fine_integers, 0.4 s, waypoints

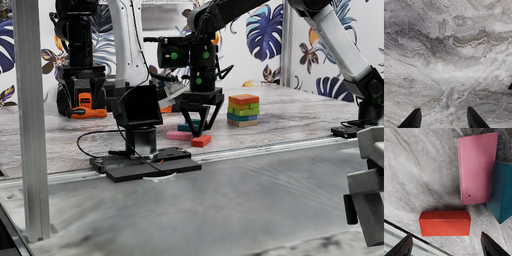R 103 109 39, -1 0 -100, 67 -74 0, 77. L 317 324 82, -1 -1 -100, -1 -100 1, 52. Camera -1104 759 360, 87 -45 -23, -46 -89 0
10341,10923,3863,29311,11290,-121,7676,31699,32396,8159,31325,-97,-111,5201

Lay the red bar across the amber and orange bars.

10097,11022,1714,29348,11513,-120,7748,31701,32395,8159,31326,-105,-94,5198
